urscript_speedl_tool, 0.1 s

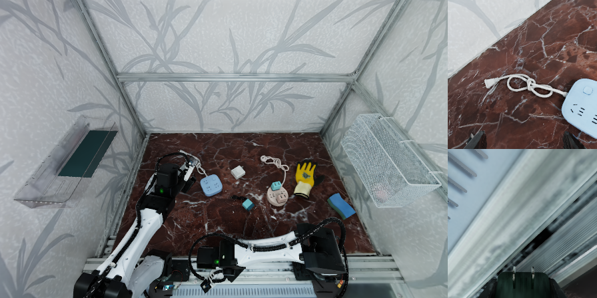R 22 843 94, 1 100 1, -65 0 76, 40. L -154 672 418, 18 52 83, 82 38 -42, 60. Camera 864, 1 78 63, 100 -1 0

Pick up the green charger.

speedl(in_tool([-0.013, -0.010, -0.128, 0.04, -0.04, 0.00]), a=5) # right
rq_move(182) # right
speedl(in_tool([0.000, 0.000, 0.000, 0.00, 0.00, 0.00]), a=5) # left
rq_move(87) # left
